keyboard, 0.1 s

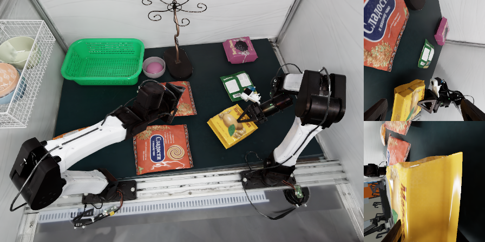R 243 754 402, -81 54 -22, 49 84 25, 53. L -18 636 431, 56 50 66, 32 -87 38, 92. Camera 830, -1 88 47, 100 1 0

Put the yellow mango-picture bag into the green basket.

R> a15 r10 w19 e1 x40
